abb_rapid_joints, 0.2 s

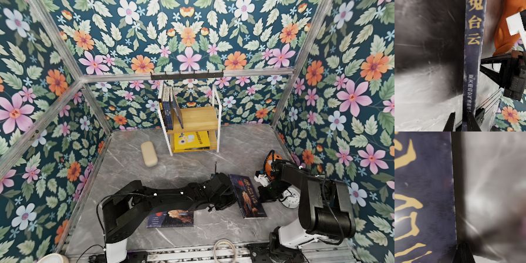R joints -15 87 42 -49 -15 -24, 205 -315 13, -3 27 -96, 14 -95 -27, 0. L joints -65 110 69 -2 10 -80, 188 -170 86, 14 -72 -68, 11 -67 73, 12. Camera -99 0 821, 70 -3 -71, -6 -100 -2
T_ROB_R: MoveAbsJ [-14.6,87.4,41.7,-49.4,-15.3,-23.6], vmax, fine, tool0;
T_ROB_R: g_MoveTo 0.0;
T_ROB_L: MoveAbsJ [-65.1,110.0,68.8,-1.6,9.6,-80.1], vmax, fine, tool0;
T_ROB_L: g_MoveTo 12.0;

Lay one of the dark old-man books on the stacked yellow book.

T_ROB_R: MoveAbsJ [-14.3,88.4,40.7,-50.7,-18.9,-23.8], vmax, fine, tool0;
T_ROB_L: MoveAbsJ [-65.3,110.4,61.6,23.0,12.6,-83.0], vmax, fine, tool0;
T_ROB_L: g_MoveTo 25.4;
